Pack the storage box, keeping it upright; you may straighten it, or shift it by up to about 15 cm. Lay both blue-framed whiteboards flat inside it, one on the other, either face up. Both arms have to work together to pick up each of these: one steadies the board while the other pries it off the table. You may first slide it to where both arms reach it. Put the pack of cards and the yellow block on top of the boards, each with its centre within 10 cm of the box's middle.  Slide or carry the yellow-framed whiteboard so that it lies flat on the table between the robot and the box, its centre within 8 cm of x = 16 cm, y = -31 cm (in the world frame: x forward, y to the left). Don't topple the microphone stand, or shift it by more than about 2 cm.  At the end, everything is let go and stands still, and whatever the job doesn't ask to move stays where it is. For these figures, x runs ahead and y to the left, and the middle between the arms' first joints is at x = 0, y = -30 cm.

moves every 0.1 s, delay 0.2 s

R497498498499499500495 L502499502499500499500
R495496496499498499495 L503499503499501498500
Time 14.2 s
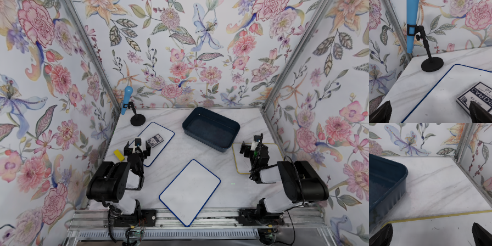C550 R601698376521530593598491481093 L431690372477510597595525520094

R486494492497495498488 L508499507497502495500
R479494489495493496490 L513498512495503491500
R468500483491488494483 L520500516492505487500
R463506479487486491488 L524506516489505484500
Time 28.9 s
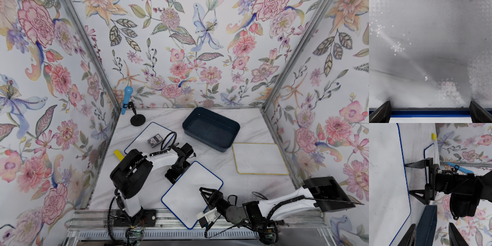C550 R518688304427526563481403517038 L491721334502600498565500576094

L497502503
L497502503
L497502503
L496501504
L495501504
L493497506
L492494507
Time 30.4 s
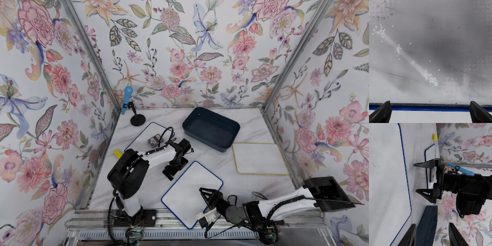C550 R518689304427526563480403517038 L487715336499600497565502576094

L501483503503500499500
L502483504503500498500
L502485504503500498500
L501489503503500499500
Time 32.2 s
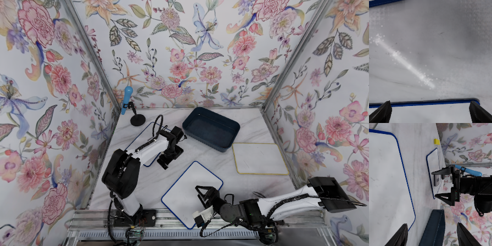C550 R513686303427537558481408535059 L478705350501600502569498573094

R501525497483503491500 L475523521498510501500
R502525496481505491505 L485519516499508500500
R503526496479506490505 L495513510500507500500
R505528495477508489506 L501508506500505500500
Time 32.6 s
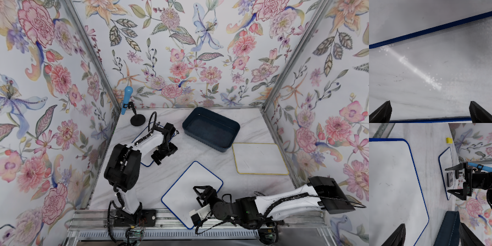C550 R512691302432551553477417551066 L470709355499600499573501568094

R507529495476510489500 L502507504500503500500
R511530493476511488505 L502507504
R513530493476512488500 L502507504
R515529493476514488505 L502506504
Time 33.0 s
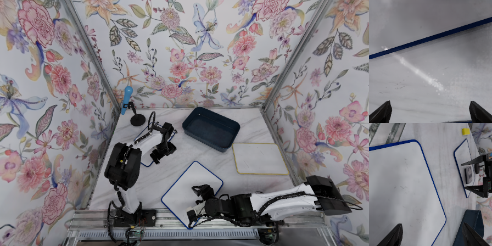C550 R511696301441566546478432570072 L470710356499600499575501566094

R517527493477515487500 L502503503
R518526492477515487505 L501501502
R519525492478516487500 L501500502
R521524491479517486500
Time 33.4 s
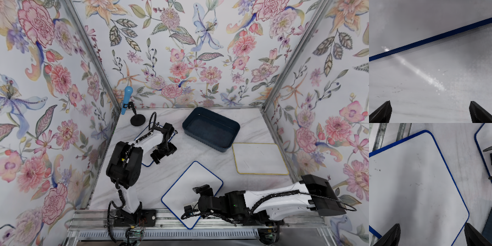C550 R513700300453580537484451586078 L471711357499600500575501566094

R522523491480517486500
R523521490480518486505
R524520491481519486505
R524518490481519485500
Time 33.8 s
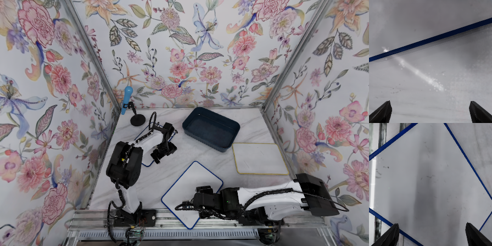C550 R516704299464589529494467594080 L471711357499600500575500566094

R524517490482519484500
R525516489483520484500
R526515488483520484500
R527514488484521483506
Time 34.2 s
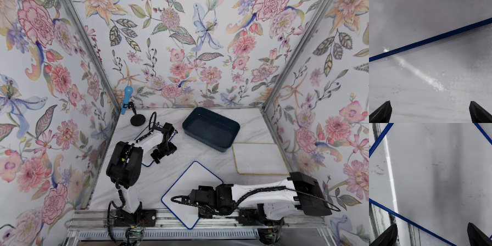C550 R519707296479596518513485598082 L471711357499600500575501566094

R527513488484521483506
R526511488485521482505
R526510488485521482500
R527510487486521481500
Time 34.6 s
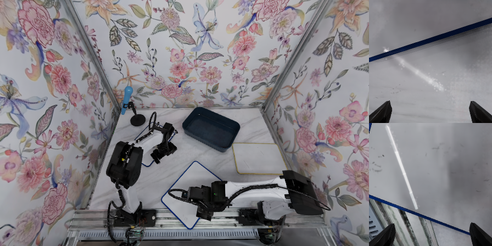C550 R522709294491599507532496595089 L471711357499600500575501566094

R527509487486522481500
R527510486487521481500
R527511487488521481500
R525514488489518482500
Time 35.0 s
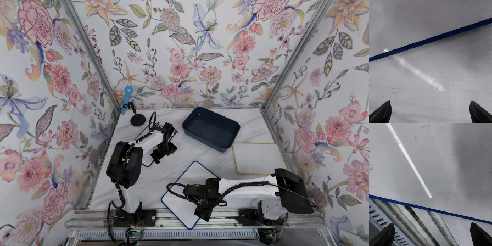C550 R525711292503600496551502586089 L471711357499600500575501566094

R524516488490516483500
R521517490492511486500
R518516492494508488500
R517513494496504490500
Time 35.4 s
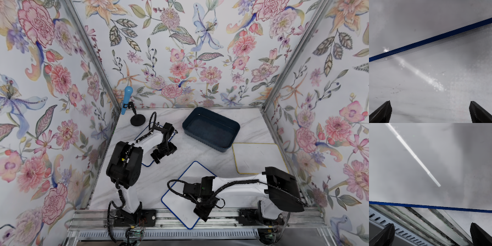C550 R528715290511599488563503577089 L471711357499600500575501566094

R516514495497502492500
R516514496497501493500
R517514496497501493500
R518515496497500492500
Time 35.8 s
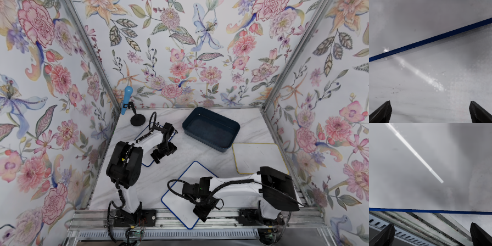C550 R528716290511599487565503576089 L471711357499600500575501566094

R518515496498500492500
R518515496498500492500
R519515496498500492500
R519513496498499492500
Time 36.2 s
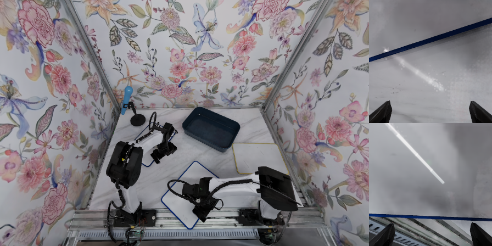C550 R527719290511598486566503575089 L471711357499600500575501566094

R519511496498499492500
R518511496497499492500
R518511496497499492500
R518511496498499492500
R518510496498499492500
R516509497498499493500
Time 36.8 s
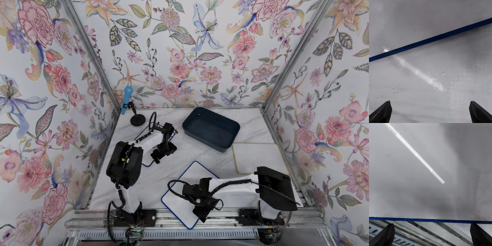C550 R529720289512598486566503575089 L471711357499600500575501566094

R500500500500500500500
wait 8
R501500499
R502499499
R504496497
R506493496
R507486495
R509480494
R510472494
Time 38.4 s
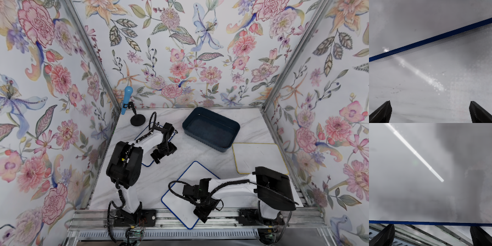C550 R529720289512598486566502575089 L471711357499600500575501566094

R511466493
R509472494
R507480495
R508488496
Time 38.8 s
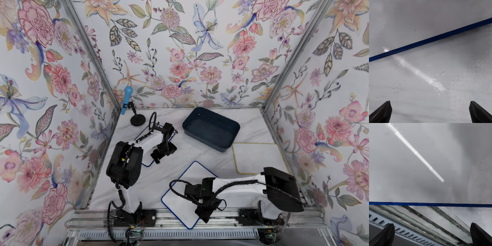C550 R530713288511598486567503575089 L471711357499600500575501566094

R507491496
R505492497
R504492497
R503492497
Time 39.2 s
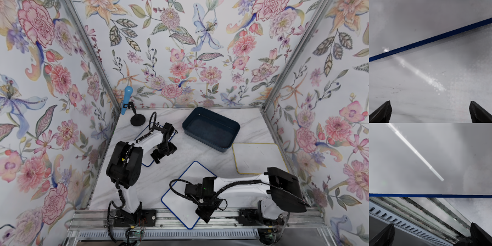C550 R531712288513598486567502574089 L471711357499600500575501566094

R501494498
R500496499
hold
hold
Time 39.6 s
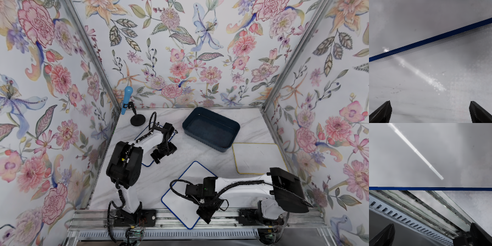C550 R532710287513598486567502574089 L471711357499600500575501566094

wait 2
R499504502500500499500
R500507503499500498500
R500513504499499497500
R500518505499499496500
R500522505499499496500
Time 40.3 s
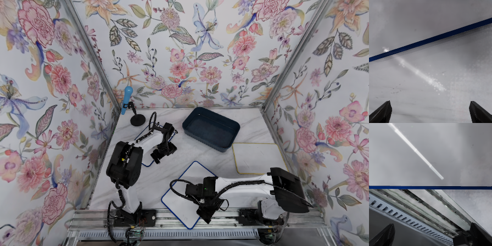C550 R532711287515598485567501574089 L471711357499600500575501566094

R499522506499499497500
R500519505
R501518504
R502517503
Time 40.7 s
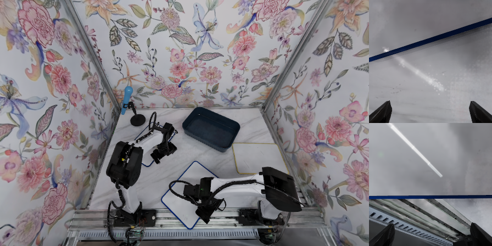C550 R532715288517597484567500574089 L471711357499600500575501566094

R504517502
R505517502
R505517502
R505516502
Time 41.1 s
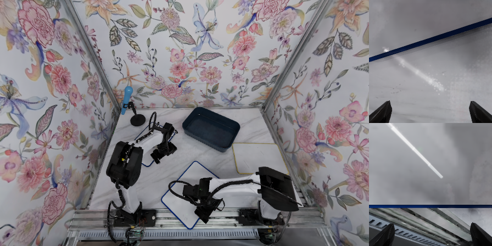C550 R531717288516597485567500574089 L471711357499600500575501566094

R506516502
R506514502
R506512502
R506511502
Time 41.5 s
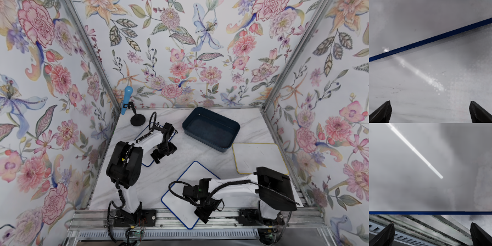C550 R531719288516597485567501574089 L471711357499600500575501566094

R506511502
R507510502499498498500
R507510502499498497500
R506508501
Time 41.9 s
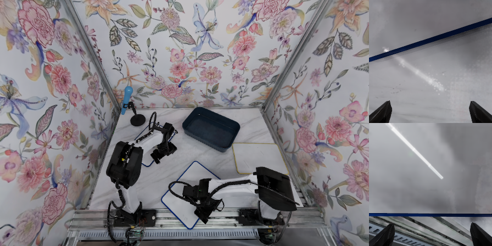C550 R531720288517597484567501574089 L471711357499600500575501566094

R502505501
R502504500
R501504500
R501504500
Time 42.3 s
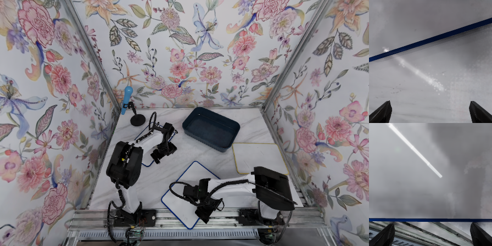C550 R532721288518597484566500575089 L471711357499600500575501566094

R501504500
R501504500
R501504500
R502504500
R501504500
R501504500
R501504500
R501502501
R501501501
R498499503
R495497506
R489497511500501500500
R482497514
R477497517501502501500
R475497517
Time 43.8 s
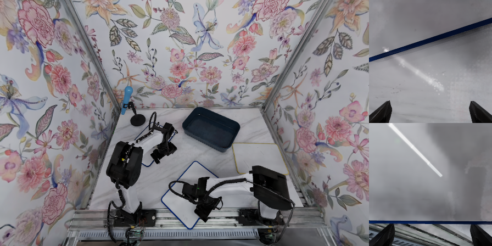C550 R530720290518597483567500574089 L471711357499600500575501566094

R474498518501503501500
R473498519501503501500
R474498520501504501500
R474498520502504501500
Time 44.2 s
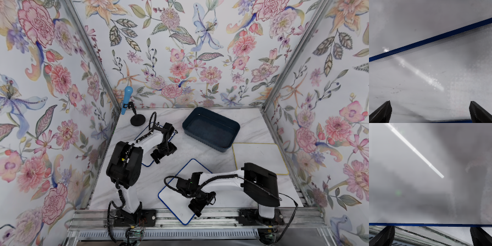C550 R522720296518597481570501572089 L471711357499600500575501566094

R474498521502504501500
R474499521502504501500
R475499521502504501500
R476500521502504500500
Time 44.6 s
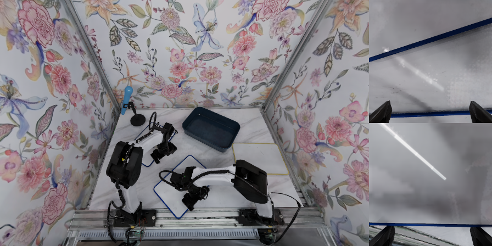C550 R515720301517597481572501569089 L471711357499600500575501566094

R476501522502504500500
R476501523502504500500
R486501514502503501500
R496502505
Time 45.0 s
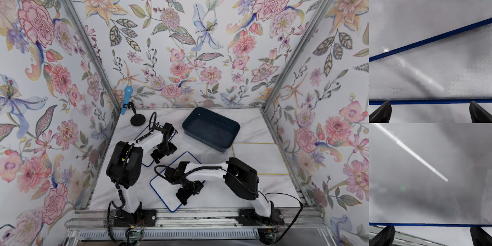C550 R507720307516597480576501566089 L471711357499600500575501566094

R503502497
R506502494
R508499493
R510496492
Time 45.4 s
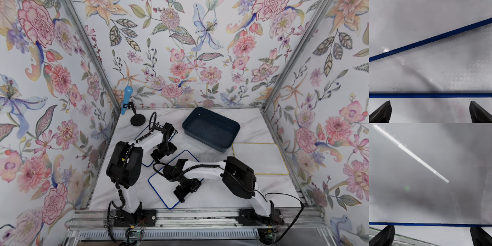C550 R506720308514597481576502565089 L471711357499600500575501566094

R509489492
R507480492
R505469494
R504458494
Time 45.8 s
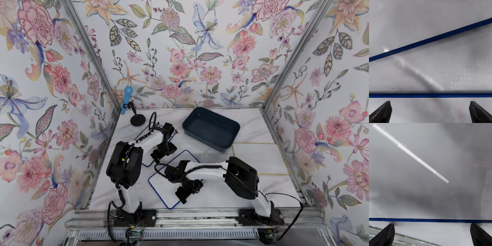C550 R509720306515597481576501565089 L471711357499600500575501566094

R501463496
R499471497
R501482497
R502487497
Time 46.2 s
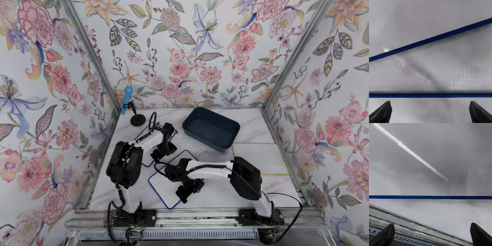C550 R509713306515597481576501565089 L471711357499600500575501566094

R500487497
R499488498
R498488498
R498490500
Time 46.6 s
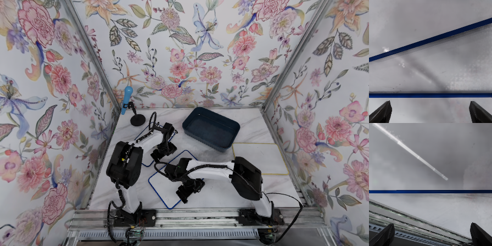C550 R510712305516597481576500565089 L471711357499600500575501566094

R499494501
hold
hold
R500502501
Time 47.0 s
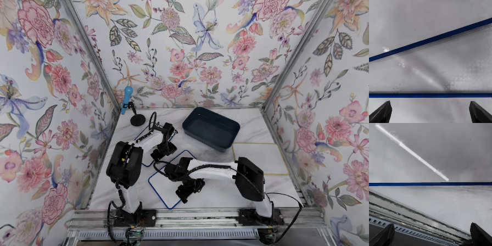C550 R510709305515597481577501564089 L471711357499600500575501566094

R500502501
R500502501
R500502500
R500502500
R500502500
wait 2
R500502500500499500500 L500503500
R500501500500498500500 L500506501
R500501501500495502489 L499511501
R500501501501491503489 L499516501
R500501502501486505481 L499519501501499500500
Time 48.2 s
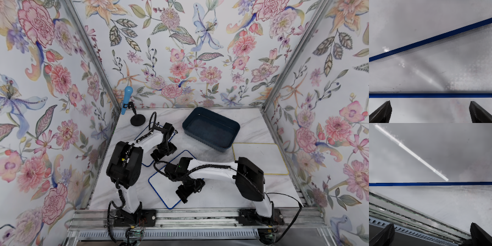C550 R510709305515597482576500565085 L471712357499600499575501566094

R500501502502481506487 L500519502
R500499502503477508483 L501516504
R499498503504475510489 L501514505
R498499503505473510486 L502511505
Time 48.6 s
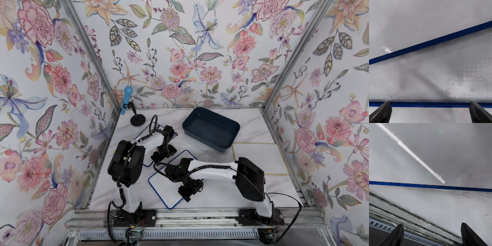C550 R510710305513598486564502576060 L470717356499600498575502566094

R497500505505472510491 L501510504
R496501505505472510488 L501509503
R497502505506472510492 L500509503
R497501505506472510489 L500507502
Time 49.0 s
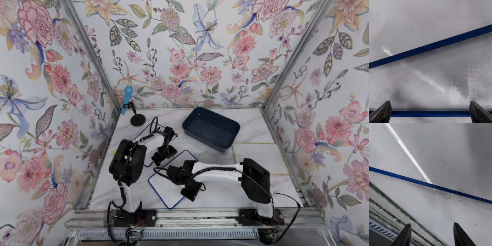C550 R511711306509599492546503588046 L470719356499600499575501566094

R495500505507471510493 L500505502
R494500505507471509490 L500503501
R495501505507471508493 L500503501
R495501505508471508490 L500503501
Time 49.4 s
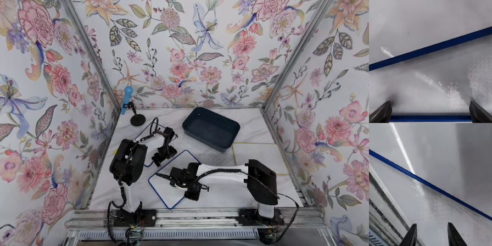C550 R511711307503600499519500598031 L470720356499600499575501566094

R496501505508471508494 L500502501
R495500505509471508492 L500502501
R494500505509472508494 L500502501
R494500505509472507491 L500502501
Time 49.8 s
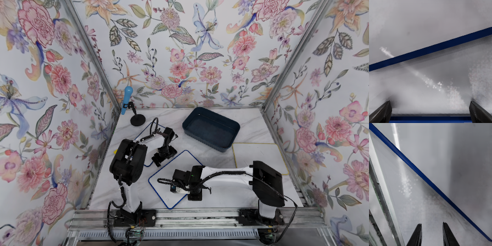C550 R512712308498600505497495600022 L470721356499600500575501566094

R494500505509472506494 L500502501
R495500505510472506493 L500502501
R495500504511472506500 L500502501
R495500504511472505500 L500502502
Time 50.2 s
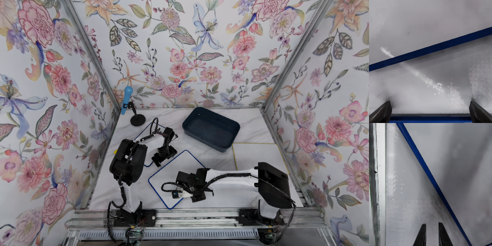C550 R512713309492599513469485594010 L470721356499600500575501566094

R494500504511472505500 L500502501
R494503505510475505500 L500502501
R495506504510478505500
R494508503508482504491
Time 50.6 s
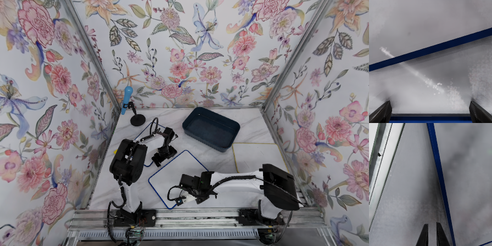C550 R513715310487597519448477582009 L470721356499600500575501566094

R492509503506486504491
R491505502504491504500
R493506502503494504500
R495508501502496503500
